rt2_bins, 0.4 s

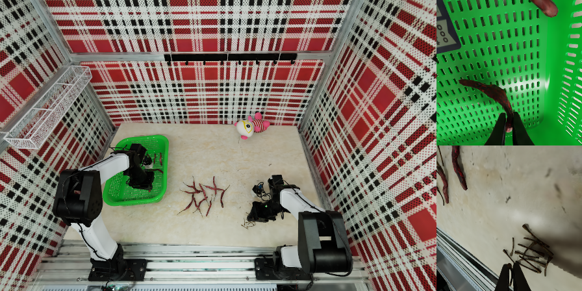R 179 -204 39, -4 56 -82, 8 -82 -57, 3. L 329 253 34, 2 -15 -99, -2 -99 15, 6. Camera -127 -70 878, 64 0 -77, 0 -100 0

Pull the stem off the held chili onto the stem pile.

0 127 128 128 128 130 127 177 129 128 129 127 127 127 196
